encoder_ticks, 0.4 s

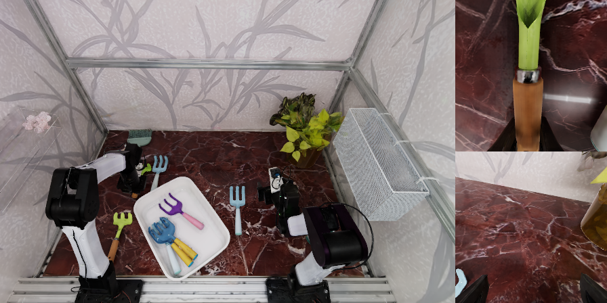R joints 7 91 19 51 -2 -8, 377 -252 82, 92 16 -36, 21 -97 11, 94. L joints -2 113 75 -50 -8 -2, 365 312 19, 5 13 -99, 0 -99 -13, 22. Camera -135 -66 884, 64 -1 -77, 0 -100 1
2133,3082,2259,2632,2023,1960,94,2020,3330,2907,1478,1959,2022,22

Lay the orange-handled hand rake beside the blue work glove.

2133,3082,2259,2632,2023,1960,94,2020,3330,2907,1479,1960,2022,36
